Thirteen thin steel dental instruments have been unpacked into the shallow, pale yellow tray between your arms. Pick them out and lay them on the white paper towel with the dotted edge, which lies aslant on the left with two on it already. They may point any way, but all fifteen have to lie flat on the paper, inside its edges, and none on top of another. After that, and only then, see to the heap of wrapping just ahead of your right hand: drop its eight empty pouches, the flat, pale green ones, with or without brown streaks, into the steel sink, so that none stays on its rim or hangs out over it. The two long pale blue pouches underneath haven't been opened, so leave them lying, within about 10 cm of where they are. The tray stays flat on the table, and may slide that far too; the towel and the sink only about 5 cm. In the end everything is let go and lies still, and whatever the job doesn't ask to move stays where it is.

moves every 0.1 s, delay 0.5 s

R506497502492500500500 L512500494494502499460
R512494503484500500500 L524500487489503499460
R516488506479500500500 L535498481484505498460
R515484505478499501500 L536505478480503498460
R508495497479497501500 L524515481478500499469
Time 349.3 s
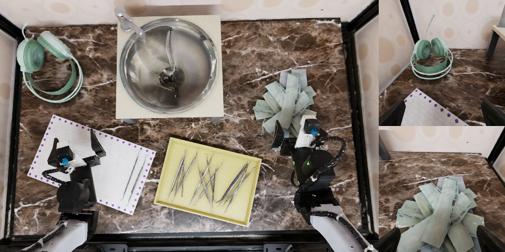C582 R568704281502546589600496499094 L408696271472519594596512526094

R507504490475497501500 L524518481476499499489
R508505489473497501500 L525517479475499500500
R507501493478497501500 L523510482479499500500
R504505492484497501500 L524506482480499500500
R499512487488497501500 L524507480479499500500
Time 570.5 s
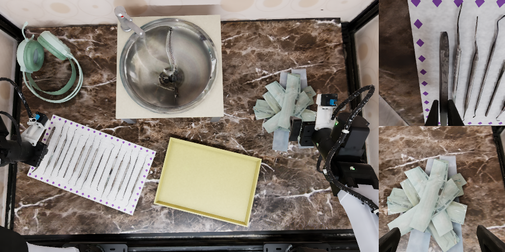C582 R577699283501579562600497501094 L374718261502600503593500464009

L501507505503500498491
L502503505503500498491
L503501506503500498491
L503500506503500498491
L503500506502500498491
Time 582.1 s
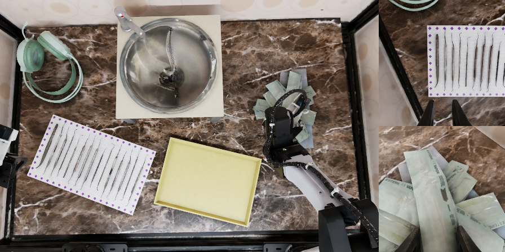C582 R569720291542568560583498445045 L374690254512595529593500464020

R502481503
R503464504
R504446508
R504433510503501500490
R504422515508502500490
R505435514509503500490
R507453510508503500490
R507468508507503500490
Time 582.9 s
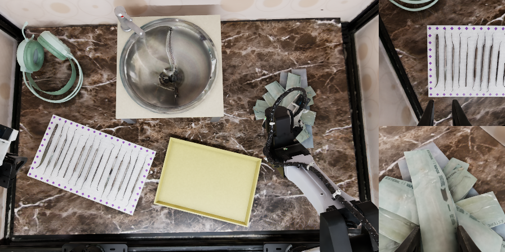C582 R568719289540573555585493448045 L374690254512595529593500464020

R507471510508503500490
R506468513510503500490
R506467515511503500490
R505468515511503500490
R503473512509502500490
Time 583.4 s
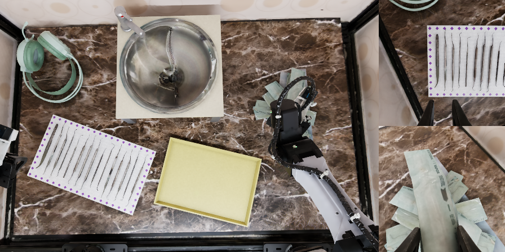C582 R567708289539574554585492448045 L374690254512595529593500464020

R503484508506502499490
R502494504503502499490
R502500502
hold
R500502501
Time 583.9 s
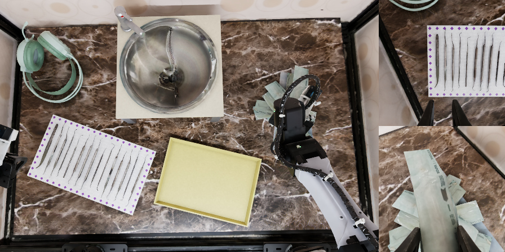C582 R568701292539571558585496447045 L374690254512595529593500464020

R500502501
R499503500
R499503500
R499503500
R499503500
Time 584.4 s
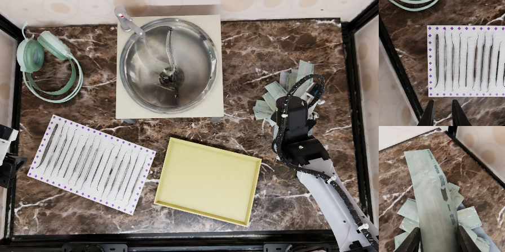C582 R569699293541569559584497446045 L374690254512595529593500464020

R499503500
R500504499
R500504499
R500504499
R493494501499497500490
R487484503499494500490
R476466506499490500490
R467454506499485500490
R455449505498481500490
R450448502497479500490
R451457500496481499490
R453468499496482499490
R456481498494484498490
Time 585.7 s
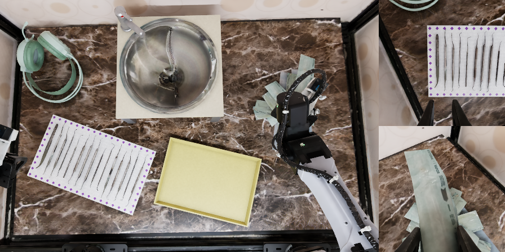C582 R565691297539568563586498449045 L374690254512595529593500464020

R455495499493484498490
R453502501493484497490
R451505500494484498490
R450504502495484498490
R450503503496485499490
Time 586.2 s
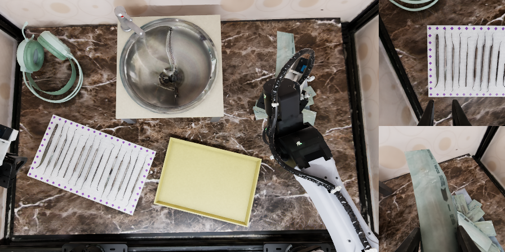C582 R548672302525565572594501466045 L374690254512595529593500464020

R450503504496485499490
R450504503496485499490
R450505502496484498490
R450505502496484498490
R449505502497484498490
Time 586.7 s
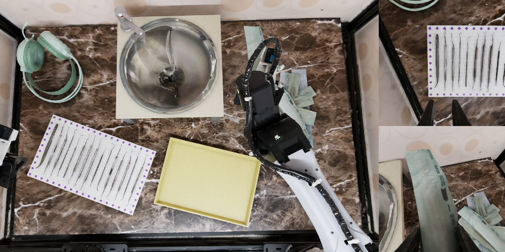C582 R531671306515567573598499481045 L374690254512595529593500464020

R449505502497484499490
R449506501496484498490
R449505501498484498490
R449506501499484498490
R450507499500484498490
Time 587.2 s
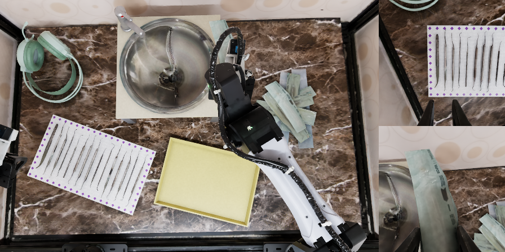C582 R513671311504567574600498496045 L374690254512595529593500464020

R452510500502484499490
R457513500503485499490
R462512500504486500490
R465507502505488502490
R470502502505490502490
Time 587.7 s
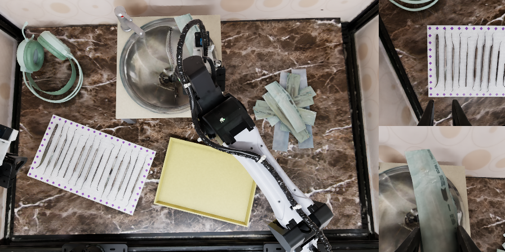C582 R495671316493565575599498510045 L374690254512595529593500464020

R475503500504492502490
R479505499502493502490
R482506498501493502490
R484508498501494501490
R485510497500494500490
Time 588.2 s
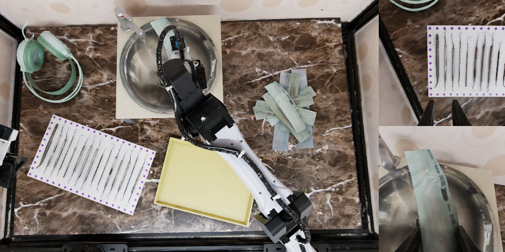C582 R484677318486563576598497521045 L374690254512595529593500464020

R486514496499494500490
R486516495499494499490
R487514495499495499490
R488512494499495499490
R488511494499495499490
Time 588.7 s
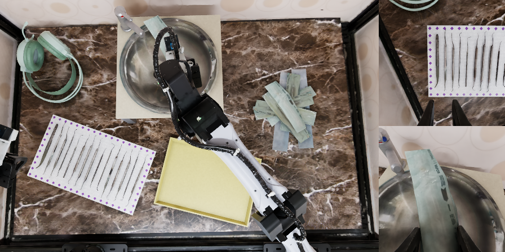C582 R482677319484561578597498523045 L374690254512595529593500464020

R489510494499495500490
R490510494499495499490
R490510494498495499490
R491505495499496500490
R493503497499497500490
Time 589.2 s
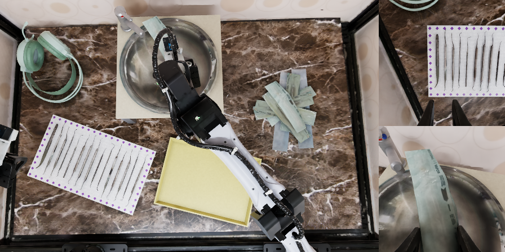C582 R481679319483561577597498523045 L374690254512595529593500464020

R497502499
hold
hold
hold
hold
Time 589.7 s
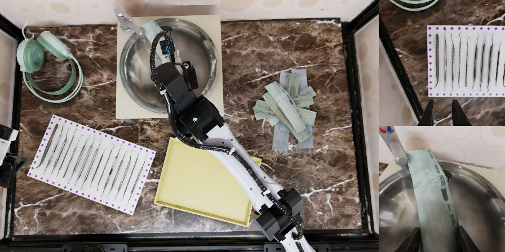C582 R478681318481562576596498527045 L374690254512595529593500464020

R501499501
hold
R501498501
R501497501
R501496500
R502496500
R502497500
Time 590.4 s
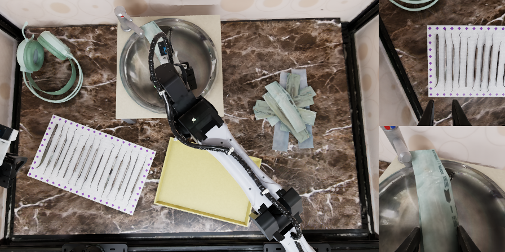C582 R478682318480562576596497528045 L374690254512595529593500464020

R502497500
R502497500
R501497500
R504497499
R507497498
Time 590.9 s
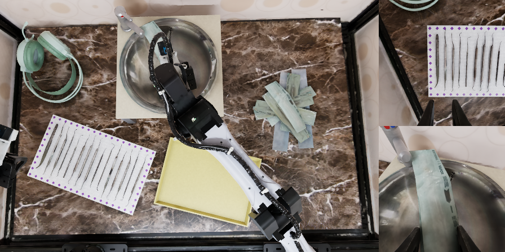C582 R478682318480562576596497528045 L374690254512595529593500464020

R509497496
R510495495
R506483496503500503490
R504472500505500504490
R502468502506500505490
R502471501505500505490
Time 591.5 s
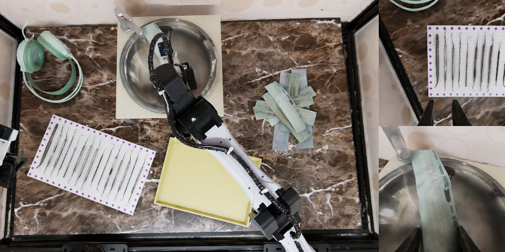C582 R478686317481565574596496528045 L374690254512595529593500464020

R502474501505500504490
R503475501505500504490
R502478501504500504490
R502486501503500502490
R500497501
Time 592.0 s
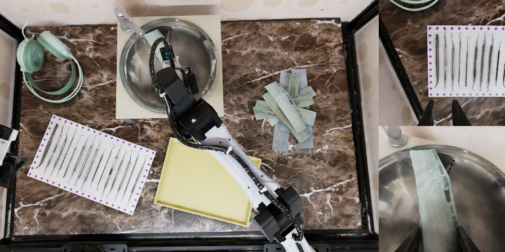C582 R479688316482566573596495528045 L374690254512595529593500464020

R500507499
R500510498
R500509499
R499505500
R499503500
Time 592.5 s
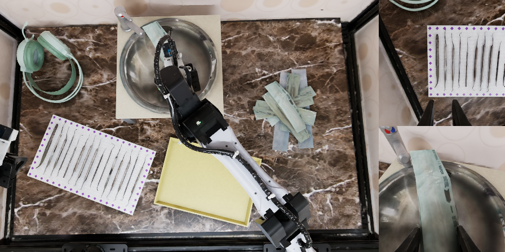C582 R480679316479561577596498527045 L374690254512595529593500464020

R499503500
R499503500
R499503500
R499503500
R499503500499500500540
R499503500499500500540
R500503500499500500538
R499503500499500500512
R499503500499500500506
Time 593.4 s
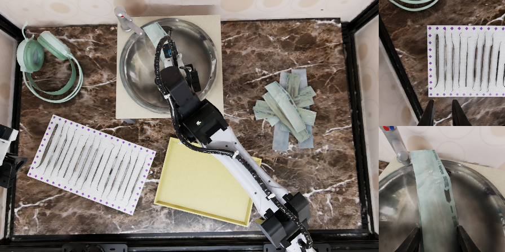C582 R480681316480561576596497527045 L374690254512595529593500464020

R499503500
R500505501
R500506500
R500506500
R500504500
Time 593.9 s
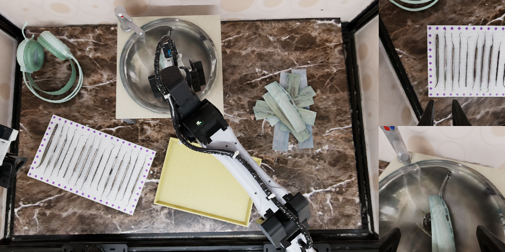C582 R480680316479562576596498528094 L374690254512595529593500464020

R507490492500499500500
R514478483
R526471477500497500500
R534456475502497501500
R538443478504497503500
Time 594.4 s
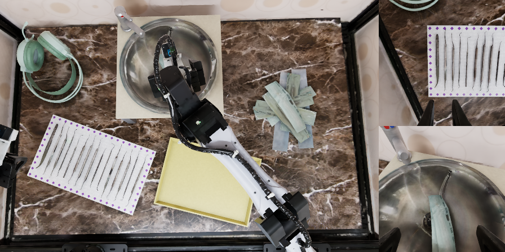C582 R480681316480562576596497528094 L374690254512595529593500464020

R529449486505498504500
R531464487504497503500
R535480485502496501500
R542487484501495499500
R533480490503496501500
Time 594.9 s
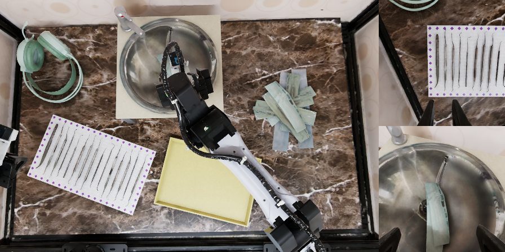C582 R488679309480566572595497530094 L374690254512595529593500464020

R531474493505496503500
R532476492506495503500
R539483489504494502500
R531484492505495502500
R531483494505495502500
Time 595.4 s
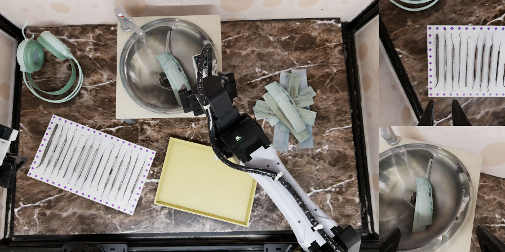C582 R503675304479568570595497531094 L374690254512595529593500464020

R532484492505494502500
R537487489504494502500
R530485491505495502500
R529487491506494502500
R529492490505493501500
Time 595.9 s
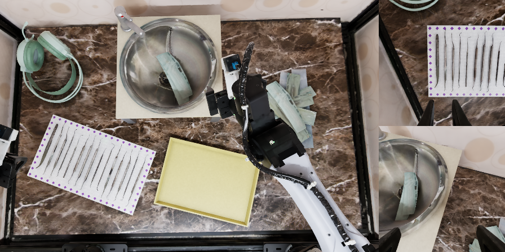C582 R517673303478568570595498532094 L374690254512595529593500464020

R534498487504493501500
R528494490505494501500
R526496489505494501500
R524499488506493501500
R529505486505492501500
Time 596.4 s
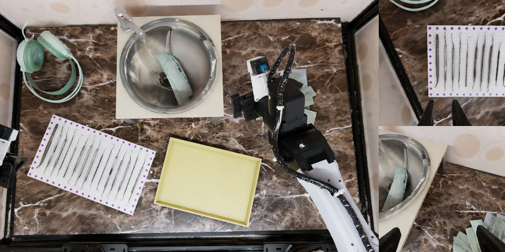C582 R531675300475568568593499536094 L374690254512595529593500464020

R523501489505494501500
R521502489505493501500
R520506488506493501500
R523512484505492501500
R519507488505494501500
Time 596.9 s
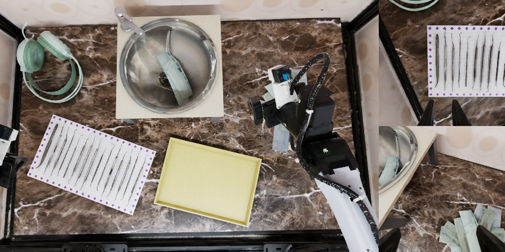C582 R545680296473569567592499538094 L374690254512595529593500464020

R517507489506493500500
R517509489507492500500
R522516485505492500500
R518510488505494500500
R516511489505493500500
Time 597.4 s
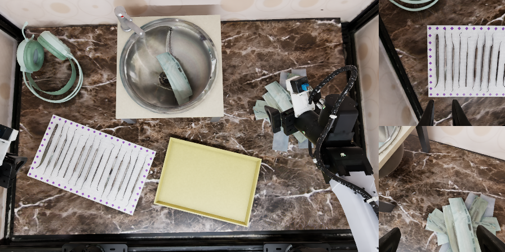C582 R558689293471571565592501540094 L374690254512595529593500464020

R515514489505492501500
R515519487503492501500
R516521487502493501500
R506516490501493501500
R502514490501493501500
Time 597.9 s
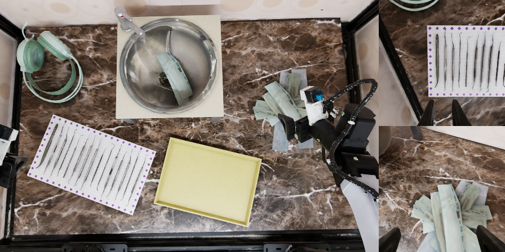C582 R567695289470569565591499543094 L374690254512595529593500464020

R502512490502494501500
R503513489501495501500
R503514489500496501500
R501512490500496502500
R500511491500496502500
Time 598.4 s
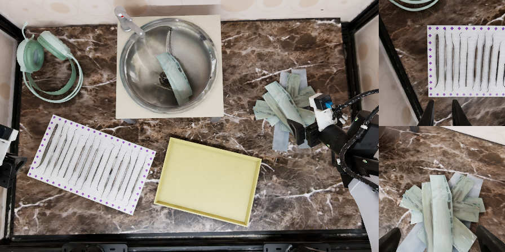C582 R574701287467568565589498546094 L374690254512595529593500464020

R500512490500496502500
R500512490499496502500
R499511490499496502500
R497508491499496502500
R495506491500496502500
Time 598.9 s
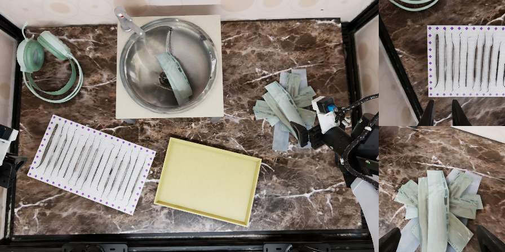C582 R578704286467568565588497547094 L374690254512595529593500464020

R493505491500497502500
R494505491499497502500
R494505491499497502500
R495503493
R496502495
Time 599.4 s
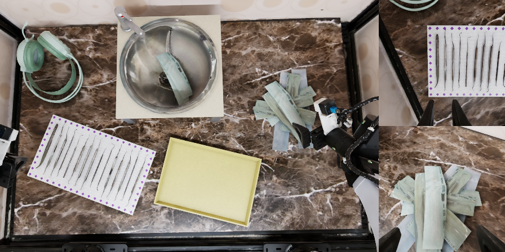C582 R580705285466568565587497548094 L374690254512595529593500464020

R498500497
hold
hold
hold
R492504511500502500473
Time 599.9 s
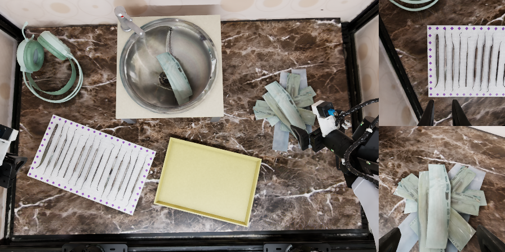C582 R578707284464568564586499551094 L374690254512595529593500464020

R484508522500503500473
R485509523500504500485
R487513525500504499500
R494510528501506498500
R498509527503506498500
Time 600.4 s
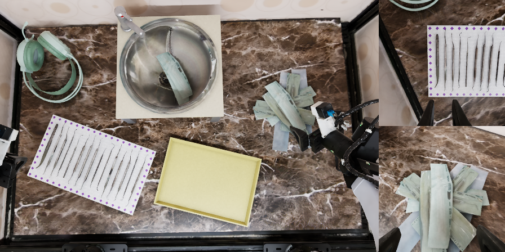C582 R578707284463568564586499551082 L374690254512595529593500464020

R499510523503505498500
R502511517503505498500
R502512514502504498500
R501511511502503498500
R500512508501503498500
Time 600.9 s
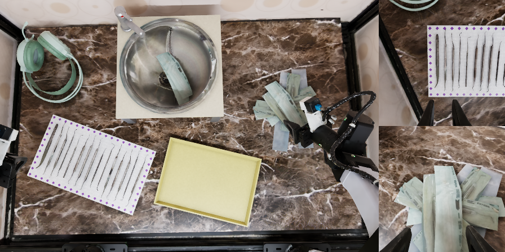C582 R571713289462569562586501551067 L374690254512595529593500464020

R500512507501503499500
R500513505
R500514504
R499514504
R499513504
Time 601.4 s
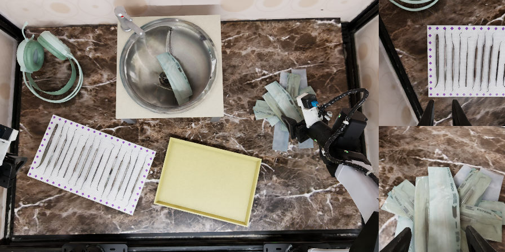C582 R572716292464567565587500549067 L374690254512595529593500464020

R500511504
R499508504
R500506504
R499506503
R499507503
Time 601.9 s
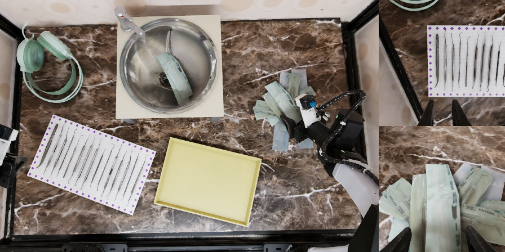C582 R572719292464567565587499549067 L374690254512595529593500464020

R499507503
R500506502
R501504502
R501502501
R501502500
